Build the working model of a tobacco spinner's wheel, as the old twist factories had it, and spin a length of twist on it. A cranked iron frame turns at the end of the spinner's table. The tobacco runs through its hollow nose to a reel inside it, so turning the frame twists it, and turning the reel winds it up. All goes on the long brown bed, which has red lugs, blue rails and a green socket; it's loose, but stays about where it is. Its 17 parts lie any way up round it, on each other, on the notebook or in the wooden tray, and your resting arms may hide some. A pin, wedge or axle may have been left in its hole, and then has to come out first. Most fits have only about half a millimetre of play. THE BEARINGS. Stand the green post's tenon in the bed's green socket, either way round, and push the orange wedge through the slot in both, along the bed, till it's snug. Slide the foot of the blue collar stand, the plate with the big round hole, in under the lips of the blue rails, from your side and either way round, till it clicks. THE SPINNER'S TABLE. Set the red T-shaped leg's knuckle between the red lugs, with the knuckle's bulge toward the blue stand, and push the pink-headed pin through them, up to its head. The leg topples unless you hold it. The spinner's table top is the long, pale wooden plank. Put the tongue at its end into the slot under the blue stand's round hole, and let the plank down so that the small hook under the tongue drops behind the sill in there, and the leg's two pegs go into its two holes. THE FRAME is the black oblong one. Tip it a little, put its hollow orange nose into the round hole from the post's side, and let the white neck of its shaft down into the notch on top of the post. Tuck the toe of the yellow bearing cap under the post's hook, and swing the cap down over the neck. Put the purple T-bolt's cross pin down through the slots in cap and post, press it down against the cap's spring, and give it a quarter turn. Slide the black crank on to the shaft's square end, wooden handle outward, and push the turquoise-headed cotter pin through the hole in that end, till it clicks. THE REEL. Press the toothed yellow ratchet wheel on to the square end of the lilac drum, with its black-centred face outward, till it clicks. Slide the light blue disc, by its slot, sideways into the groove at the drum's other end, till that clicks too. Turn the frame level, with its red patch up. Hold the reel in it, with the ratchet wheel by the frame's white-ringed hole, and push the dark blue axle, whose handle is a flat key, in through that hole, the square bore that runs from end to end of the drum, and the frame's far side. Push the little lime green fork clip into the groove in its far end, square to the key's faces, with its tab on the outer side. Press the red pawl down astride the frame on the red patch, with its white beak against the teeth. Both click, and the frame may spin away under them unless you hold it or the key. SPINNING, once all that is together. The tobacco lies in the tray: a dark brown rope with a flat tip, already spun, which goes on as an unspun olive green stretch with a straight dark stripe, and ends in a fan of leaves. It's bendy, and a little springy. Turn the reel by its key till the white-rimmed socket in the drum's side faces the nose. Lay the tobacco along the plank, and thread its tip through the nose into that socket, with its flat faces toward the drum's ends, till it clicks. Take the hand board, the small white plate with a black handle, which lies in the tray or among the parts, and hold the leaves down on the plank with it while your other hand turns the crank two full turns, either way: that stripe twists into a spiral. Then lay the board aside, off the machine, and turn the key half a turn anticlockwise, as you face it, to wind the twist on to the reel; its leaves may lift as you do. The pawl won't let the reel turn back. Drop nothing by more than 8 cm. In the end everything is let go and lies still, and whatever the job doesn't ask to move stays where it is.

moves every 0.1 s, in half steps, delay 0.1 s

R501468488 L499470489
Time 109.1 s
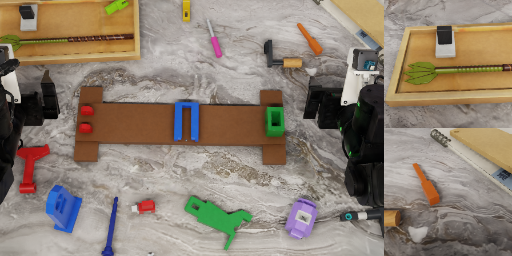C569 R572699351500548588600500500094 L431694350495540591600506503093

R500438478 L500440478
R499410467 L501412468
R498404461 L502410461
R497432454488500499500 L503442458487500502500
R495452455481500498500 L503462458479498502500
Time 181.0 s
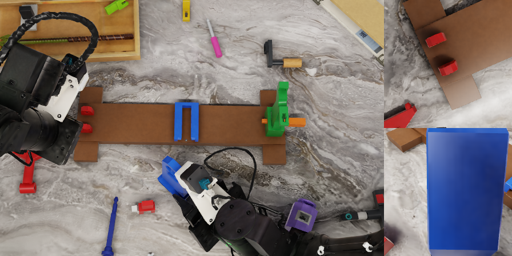C569 R503702302438551560569500572034 L456687319515594529590499456000

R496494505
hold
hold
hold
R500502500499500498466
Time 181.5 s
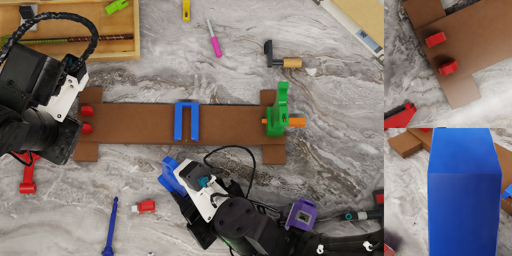C569 R502701302438550560570501572034 L456687319515594529590499456000

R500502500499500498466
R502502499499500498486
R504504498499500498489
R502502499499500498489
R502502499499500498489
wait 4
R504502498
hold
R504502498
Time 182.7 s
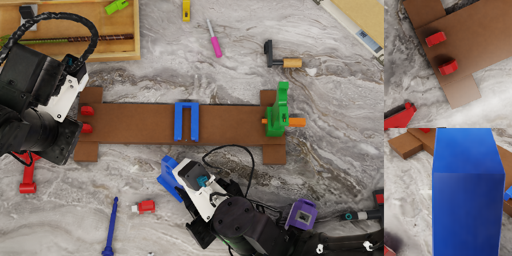C569 R502701303438550560569500572011 L456687319515594529590499456000

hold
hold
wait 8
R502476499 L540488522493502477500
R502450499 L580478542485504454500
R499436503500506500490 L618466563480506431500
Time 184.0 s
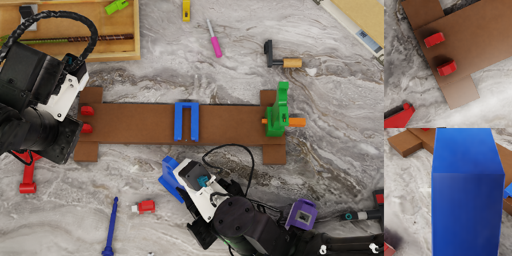C569 R503700302438552559569500572012 L458687320518594527590495457000

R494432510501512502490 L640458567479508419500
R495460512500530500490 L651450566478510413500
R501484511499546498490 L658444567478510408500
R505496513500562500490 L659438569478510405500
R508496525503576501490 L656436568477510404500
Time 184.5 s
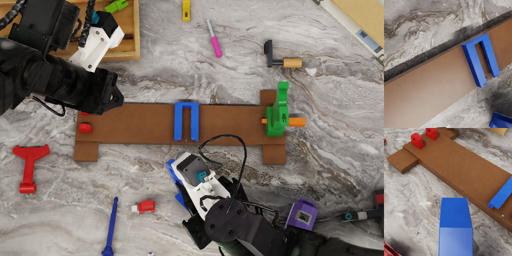C569 R502692302446553565577499564012 L480683334557581513578451460000

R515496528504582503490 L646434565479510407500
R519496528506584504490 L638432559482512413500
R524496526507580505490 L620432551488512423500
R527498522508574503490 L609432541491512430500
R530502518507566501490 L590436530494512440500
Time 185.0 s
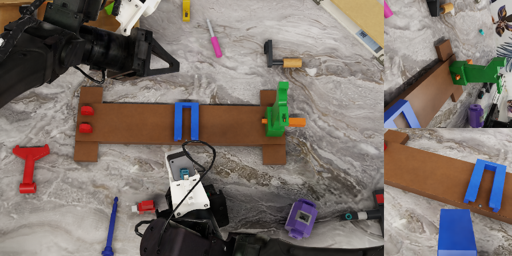C569 R501693304478554581596499527012 L502678346588547504546416472000

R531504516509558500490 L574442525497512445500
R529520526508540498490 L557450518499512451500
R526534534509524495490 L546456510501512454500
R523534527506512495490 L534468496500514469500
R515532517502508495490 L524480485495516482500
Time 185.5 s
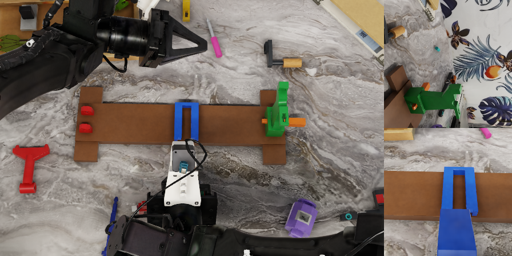C569 R503693310499549587600503500011 L512672353598520501520405478000

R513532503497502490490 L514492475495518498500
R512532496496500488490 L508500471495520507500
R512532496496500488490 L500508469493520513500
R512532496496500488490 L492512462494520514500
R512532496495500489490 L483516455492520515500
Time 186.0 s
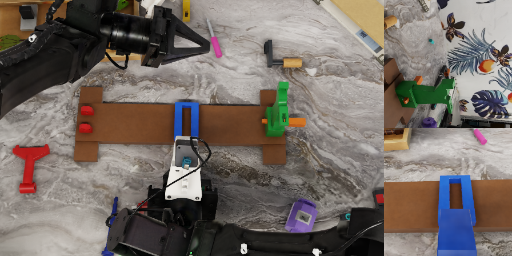C569 R503693311500547588600504498011 L512673350597525494523404483000

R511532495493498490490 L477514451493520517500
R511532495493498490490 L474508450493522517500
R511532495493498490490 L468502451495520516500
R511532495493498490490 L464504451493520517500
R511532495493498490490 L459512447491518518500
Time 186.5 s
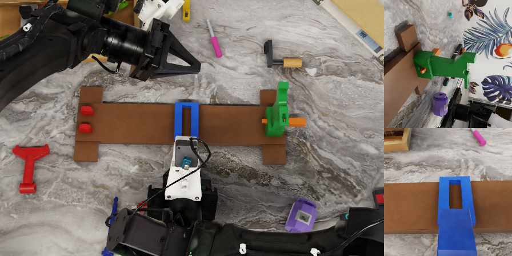C569 R503693311500547588600504498012 L507678343592536483535407488000

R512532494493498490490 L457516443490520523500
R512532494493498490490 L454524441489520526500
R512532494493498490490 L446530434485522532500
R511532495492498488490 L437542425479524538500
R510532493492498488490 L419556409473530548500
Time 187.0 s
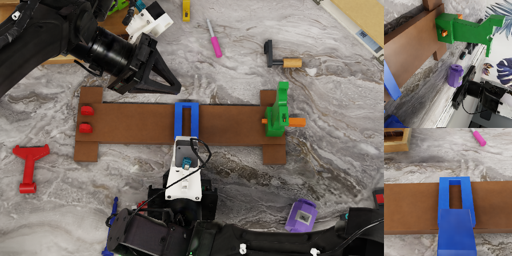C569 R503693311500547588600504498011 L500680335583548473547412490000

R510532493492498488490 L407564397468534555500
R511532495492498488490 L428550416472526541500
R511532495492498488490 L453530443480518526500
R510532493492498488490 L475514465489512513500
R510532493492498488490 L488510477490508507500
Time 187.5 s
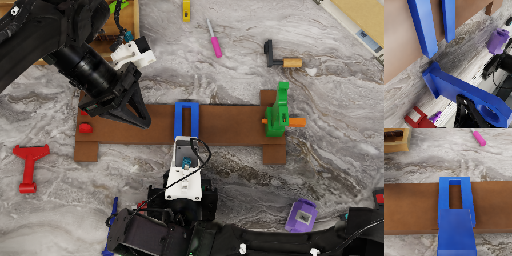C569 R503693311500547588600504498012 L488687323566562457566425492000

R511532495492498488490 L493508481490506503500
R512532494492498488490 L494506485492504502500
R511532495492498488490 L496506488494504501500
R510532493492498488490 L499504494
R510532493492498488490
